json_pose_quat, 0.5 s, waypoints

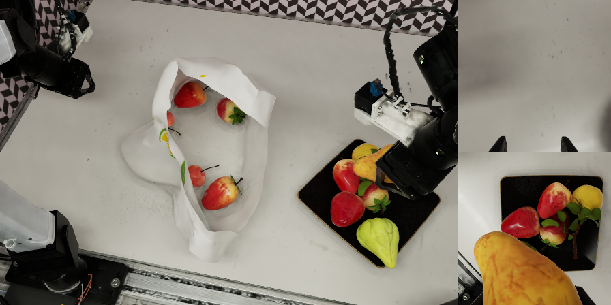R 193 -188 202, 20 17 -97, 80 -59 7, 56. L 333 383 114, 47 -11 -88, -21 -98 1, 39. Camera -129 -12 690, 53 11 -84, 20 -98 -1
{"right": {"position": [0.193, -0.188, 0.202], "rotation": [0.028, -0.883, -0.450, -0.129], "gripper": 0.056}, "left": {"position": [0.333, 0.383, 0.114], "rotation": [0.032, 0.964, -0.099, 0.246], "gripper": 0.039}}

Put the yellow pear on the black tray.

{"right": {"position": [0.231, -0.275, 0.114], "rotation": [0.051, -0.899, -0.429, -0.072], "gripper": 0.051}, "left": {"position": [0.296, 0.290, 0.078], "rotation": [0.026, 0.962, -0.101, 0.253], "gripper": 0.040}}
